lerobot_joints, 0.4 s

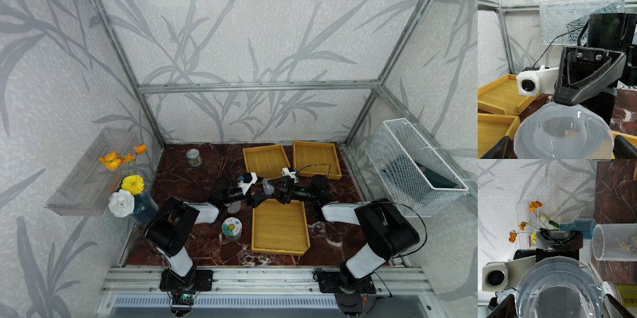R joints 23 95 36 60 -56 90, 303 -28 195, 21 98 0, 0 0 -100, 73. L joints -28 96 37 60 46 0, 303 -4 195, 26 -97 0, -97 -26 1, 80. Camera -125 69 888, 64 4 -76, 2 -100 -3
{"right_j1.pos": 22.6, "right_j2.pos": 94.8, "right_j3.pos": 35.6, "right_j4.pos": 59.6, "right_j5.pos": -55.9, "right_j6.pos": 89.6, "right_grip.pos": 79, "left_j1.pos": -28.4, "left_j2.pos": 96.3, "left_j3.pos": 36.8, "left_j4.pos": 60.1, "left_j5.pos": 46.0, "left_j6.pos": -0.4, "left_grip.pos": 86}

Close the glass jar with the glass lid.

{"right_j1.pos": 22.6, "right_j2.pos": 94.8, "right_j3.pos": 35.6, "right_j4.pos": 59.5, "right_j5.pos": -55.9, "right_j6.pos": 89.6, "right_grip.pos": 73, "left_j1.pos": -28.6, "left_j2.pos": 96.3, "left_j3.pos": 36.8, "left_j4.pos": 60.1, "left_j5.pos": 45.9, "left_j6.pos": -0.4, "left_grip.pos": 69}
